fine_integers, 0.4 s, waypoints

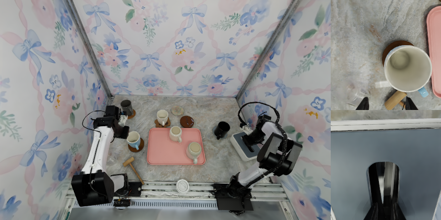R 267 -469 70, 6 -7 -100, 29 -95 9, 20. L 256 320 185, 32 -4 -95, -12 -99 0, 39. Camera -133 79 902, 63 0 -78, 1 -100 1
26671,-46867,7027,30259,4526,706,2036,25638,32005,18524,30712,-1876,5043,3905

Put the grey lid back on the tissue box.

26656,-46659,6230,31026,4496,-148,2527,25667,31979,18511,30716,-1857,5058,4002
